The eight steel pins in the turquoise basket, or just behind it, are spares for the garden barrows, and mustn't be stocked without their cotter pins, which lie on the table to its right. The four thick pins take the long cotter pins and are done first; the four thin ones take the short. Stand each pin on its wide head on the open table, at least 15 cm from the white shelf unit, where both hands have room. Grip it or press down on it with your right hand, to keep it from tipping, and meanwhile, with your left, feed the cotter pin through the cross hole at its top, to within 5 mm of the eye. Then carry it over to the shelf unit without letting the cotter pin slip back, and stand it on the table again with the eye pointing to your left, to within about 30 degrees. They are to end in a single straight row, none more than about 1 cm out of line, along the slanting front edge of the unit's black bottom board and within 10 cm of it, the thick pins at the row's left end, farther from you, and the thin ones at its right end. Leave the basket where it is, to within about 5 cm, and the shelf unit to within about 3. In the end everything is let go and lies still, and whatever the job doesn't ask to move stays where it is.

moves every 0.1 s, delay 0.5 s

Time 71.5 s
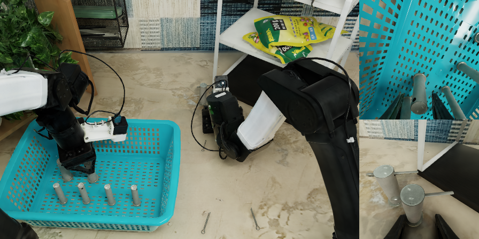C546 R525677428499536593600492504043 L448664373516598508535502406041

R538465459503457503500 L498508493
R530466454503451503500 L498507494
R526474446501447501500 L499504497
R523483439498446499500 L500502499500500500460
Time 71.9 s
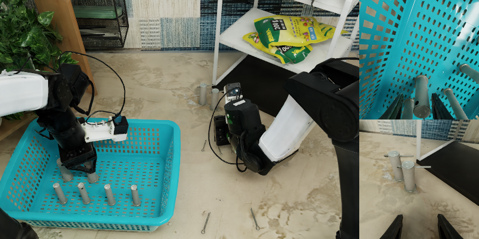C546 R533671413488539591598493516049 L449665373517598509535503406041

R521491433495446500500 L500500500500500500460
R508493440494452502500 L500500500500500500482
R500492447495460505500 L500500500500500500482
R491495455495471507500 L500499499500500500482
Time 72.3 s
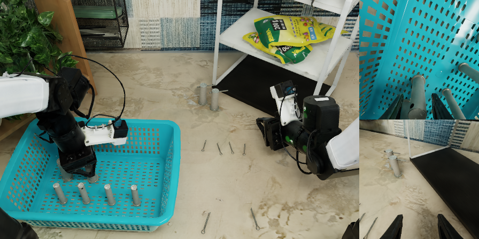C546 R555661404463536585590494542049 L448667372516598507535501406041

R486498464495481508500 L500497499
R484497473496488508500 L503486500
R488495484497493506500 L507474500500498500490
R491494490498495506500 L520455501500494500490
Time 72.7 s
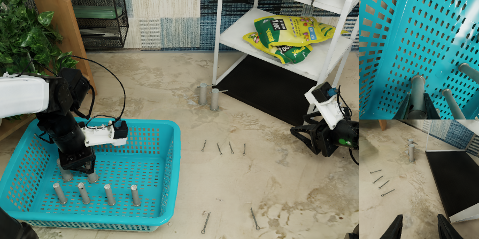C546 R569656394437541566568489572049 L448667372516598507535501406019

R493493493498497505500 L534439504502490500490
R494494495498498505500 L545429505503486500490
R497495498498499503500 L548428501502482500490
R498496500 L548435497499479501490
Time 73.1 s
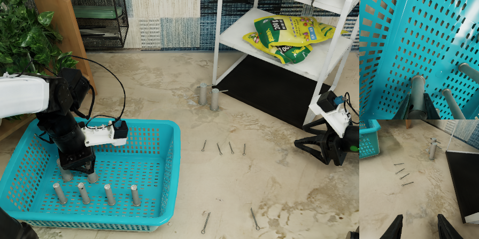C546 R567657386425541552554492584049 L448666371516599505535500406019

R500498501 L549443496497477502490
L554463497496476503490
L559476498497475503490
L564488499498475502490
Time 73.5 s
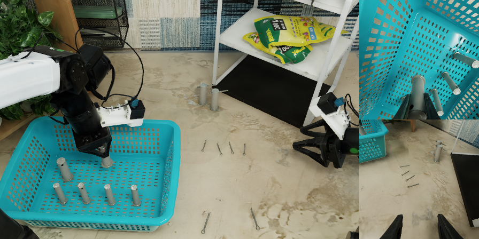C546 R566656384422539549552496585049 L461651373517598509539502408019

L567492502499475502490
L567500505501475501490
L565506506502476500490
L557522505503476500490
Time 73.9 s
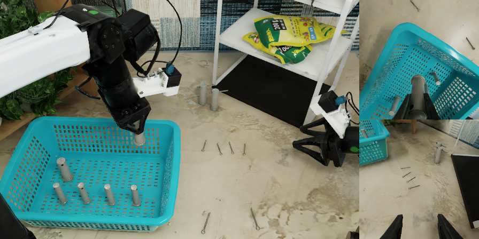C546 R566655384422538549552497585049 L481634373516598511551501414019

L553534506503477500490
L551542508504477500490
L555545511505478498490
L551539512506481497490
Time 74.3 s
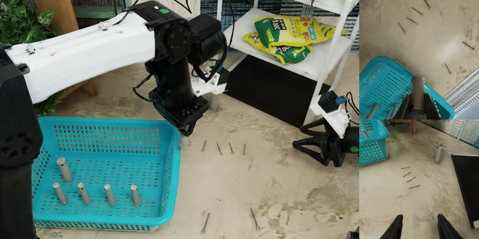C546 R565655384422538549552497585049 L505636372513599510566499425019

L546533512507483496490
L531520511507488496490
L520511510507491496490
L511504509506494496490
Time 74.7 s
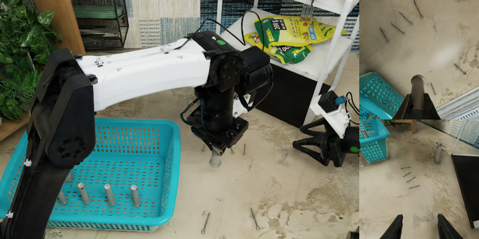C546 R565655384422538549552497585049 L523653370505599509580502440020

L507503508506496497490
L504506506505498499490
L503505505504498499490
L504502506504499499490
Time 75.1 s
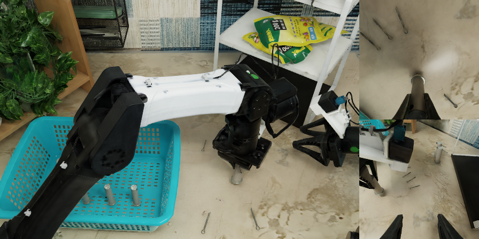C546 R565655384422538549552497585049 L533666371505599511586502449020

L502503505504499500490
L502503504504499500490
L501503504504499500490
L501503504503499500490
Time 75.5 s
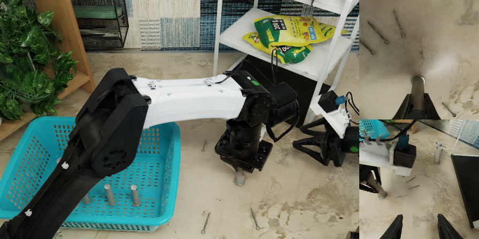C546 R566655384422538549552496585049 L534668372506599512587501451020

L501503504503499500490
L501503504503499500490
L501503504503499501490
L500503503503499501490
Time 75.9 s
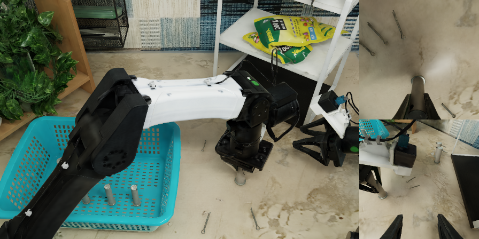C546 R566655385422539549552496585049 L534668372507599513587500451020

L500503503503499501490
L500503502
L499503501
L498503501
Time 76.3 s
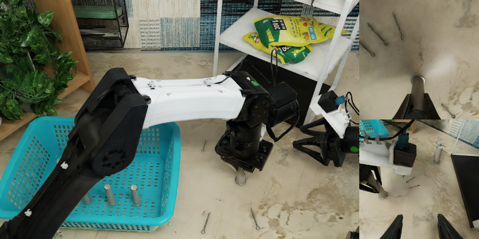C546 R566655385422539549552496585049 L534668372507599513587500451020

L498503500
L498503500
L498500500500499501526
L498497500500499501526
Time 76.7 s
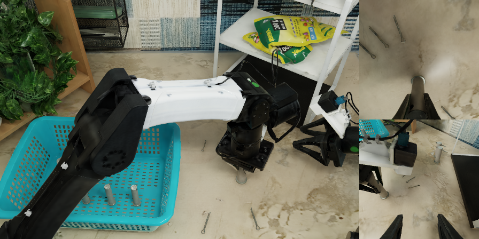C546 R566655385422539549552496585049 L535668373507598516587501452020

L498493500500499501522
L499488500
L499484500
L499480500
L500469500500499499500
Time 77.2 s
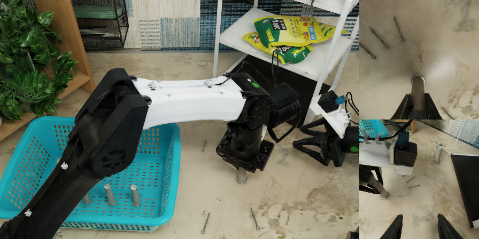C546 R566655385422539549552496585049 L535668373508598516588501452043

L499459498500498499500
L500446491500491494478
L501438484500485490478
L502446462497478491488
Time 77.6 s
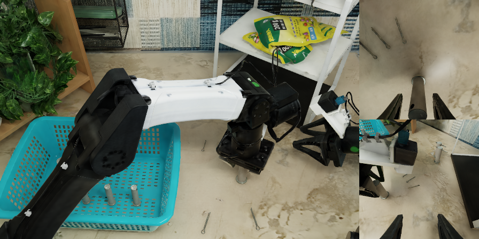C546 R566655385422539549552496585049 L535667373507598517588501452044

L508450446494473490500
L510474436491470494500
L508499435487468499500
L503525444485466505500
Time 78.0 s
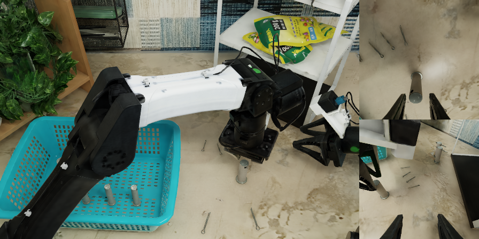C546 R566655385422539549552496585049 L536658373509598517591499458023

L499543452484465510500
R492502495501496501500 L496547464485470511500
R484504490501493501500 L495541471487476510500
R465509478501485503500 L495517481492484506500
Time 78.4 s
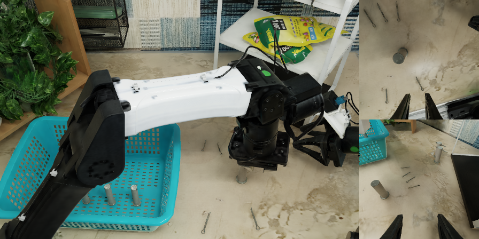C546 R566655385422539549552496585049 L540651356512598515598490481023

R448515466501477504500 L497501489495491503500
R446525463501473506500 L497495492496495502500
R452531467502472507500 L497495493497498502500
R470531479504478506500 L496497493497499502500
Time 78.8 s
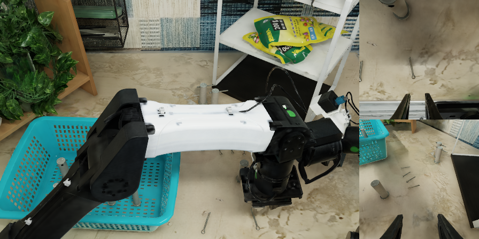C546 R565655384422539549552496586049 L541664345502600506600497507023

R481526486506483506500 L496500494497500502500
R491510495508490505500 L497506494497500502500
R495500500508493504500 L497512495
R495494500507496504500 L497518495
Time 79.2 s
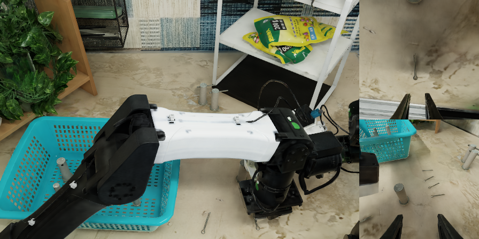C546 R549663376411537526528500596049 L540667343500600503598500518023

R496494499504497504500 L497522495
R496495496501498503500 L498519496
R496496496500498503500 L499513497
R496497496499498503500 L500507497
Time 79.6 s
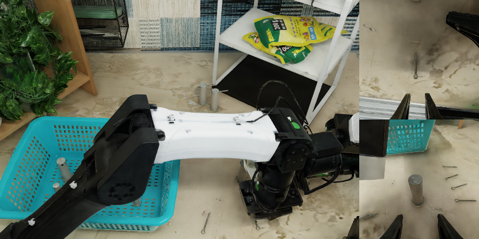C546 R545671373408535516517500599049 L540668343500600502598500518023

R497498496 L500504497
R499499497 L499502497
L498502497
L498502497
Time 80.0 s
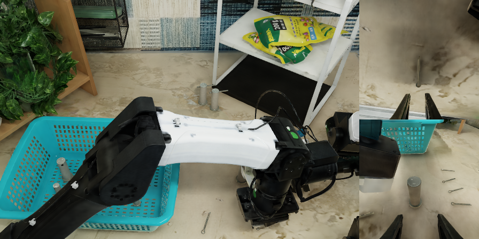C546 R545670374407534516515495599049 L539673342498600501598502518023

L497502497
L497502497
L497502498
L497502498
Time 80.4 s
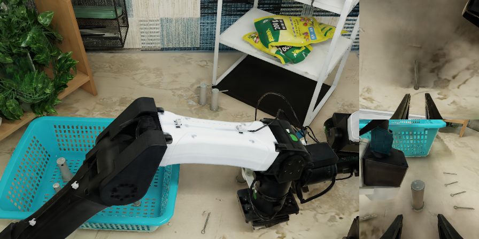C546 R544670373406531514513495599049 L540674342499600502598501518023

L497501499
L497501499
L498500499
hold
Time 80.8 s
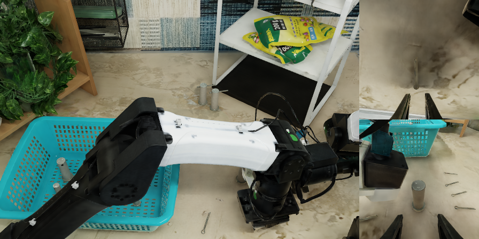C546 R544670373406531514513496599049 L540674342499600501598501518023

hold
hold
hold
hold
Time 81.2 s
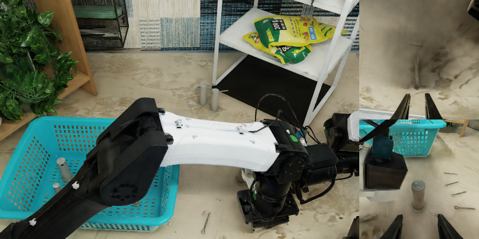C546 R544670373406531514513496599049 L539674342498600500598502518023

hold
L502502500
L502505499
L502506499
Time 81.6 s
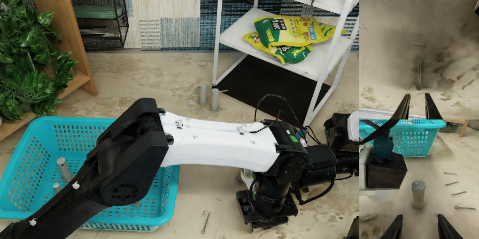C546 R544670373406531514513496599049 L539675341497600500598503518023

L502507499
L502509500
L503510501
L503510501
L504508501
L504505502
L504503502
L504503502
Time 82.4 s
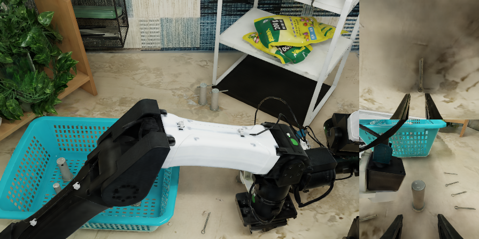C546 R544670373406531514513496599049 L538677341496600500598504518023

L504503502
L504503502
L504503502
L504503502
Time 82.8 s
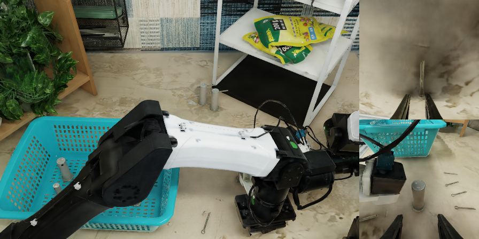C546 R544670373406531514513496599049 L538678341496600500598504518023

L504502502501499498478
L503501502501499498478
L502501501501500498493
L501500501501500498494
L501500501501500498494
L501500501501500498494
L501496501
L501492501
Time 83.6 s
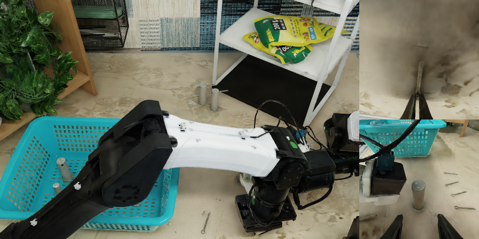C546 R544670373406531514513496599049 L538678341496600500598504518007

L501485501
L501478501
L501474501
L503471502
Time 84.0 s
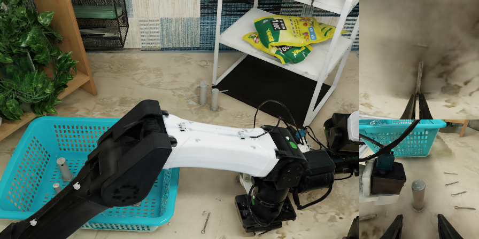C546 R544670373406531514513496599049 L538678341497600500598503518007

L503475502
L502479501
L502480504503499492494
L502478507504499486494
R497501501500499500500 L503470515508499472494
R495502501500498500500 L511458524512499457494
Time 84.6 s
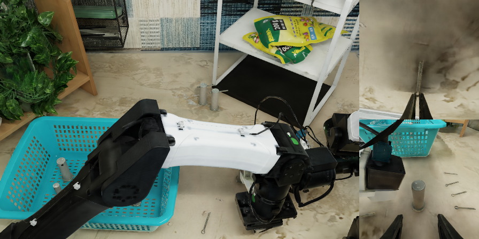C546 R544670373406531514513496599049 L538675341496600500598504518007

R490505501501495500500 L520450532515498443494
R484507500501493500500 L532447541518498435494
R480508499501491500500 L538454540518499437494
R478509499501491500500 L541461537517500442494
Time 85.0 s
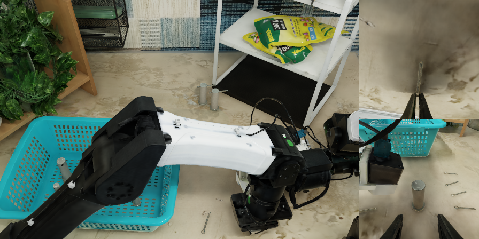C546 R544670373406531514513496599049 L533676340498600500598502518007

R480508500501492500486 L540464533515501454494
R482507500500493500486 L536462529512501464494
R487504500500495500492 L533458525511501472494
R491502500 L525463521509501479494
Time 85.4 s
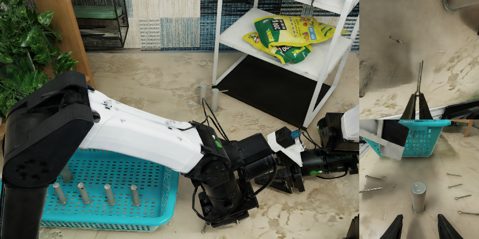C546 R540672373405531508507496600049 L527671346539592509590460520007

R495501499 L516472514507502486494
R497501499 L511477511505501490494
R498501499 L509480509505501491494
R498501498 L508481508504501492494
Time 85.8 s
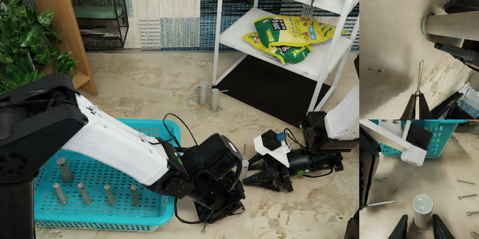C546 R534674373405531500499496600036 L532671351561578514576437518007

R498501498 L508481508504501492494
R498501498 L508482508504500492494
R499501498500500500464 L507483507504500493494
R499501499500500500464 L505485505503500494494
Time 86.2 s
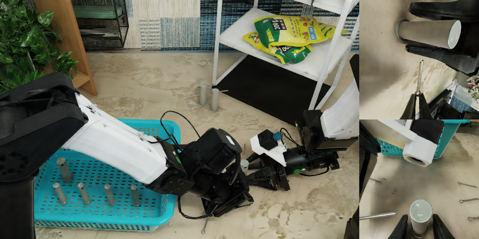C546 R533674374405531499498495600036 L535668353567572516570431516007

R500501498500500500482 L503488503502500496494
R500501498500500500482 L502490502
R500501498500500500482 L501493501
R500501498 L500498500
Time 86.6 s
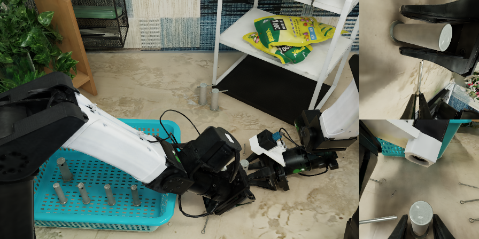C546 R533674374405531499497495600027 L536666354570570516568429515007

R500501498 L500500499
R500501498
hold
R501502498
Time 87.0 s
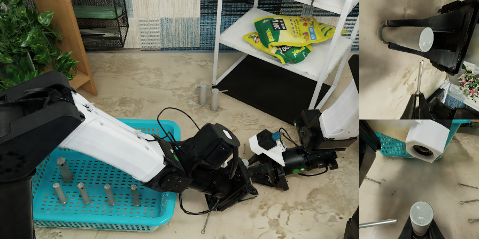C546 R533674374405531499497495600019 L537663355573566518565425513007

R501502498
R501503498
R501504499
R501504499
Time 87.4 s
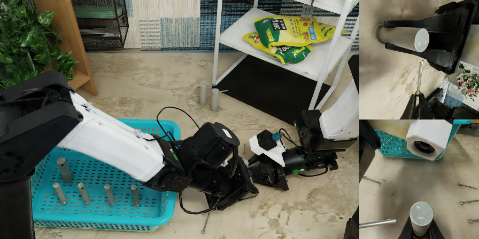C546 R532674374405531499497494600019 L538663355573566518565425513007

R501503499
R500503499
R501503499
R501503499
R500503499
R501503499
R501503499
R501503499
R501503499 L500500502498498499494
R501503499 L499500505496496499494
R501503499 L498500505495495499494
R501503499 L498500506495494499494
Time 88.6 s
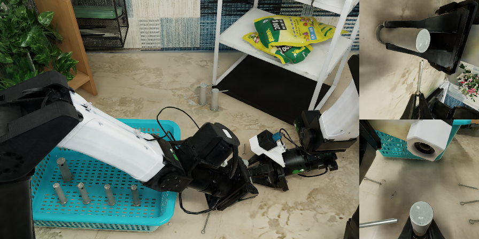C546 R532674374405530499497495600019 L537663355572567518565425513007

R501503499 L499500505499498499494
R501503499 L500499504504502500494
R501503499 L500499503507506502494
R501503499 L501499502510508502494
R501503499 L501499502505504501494
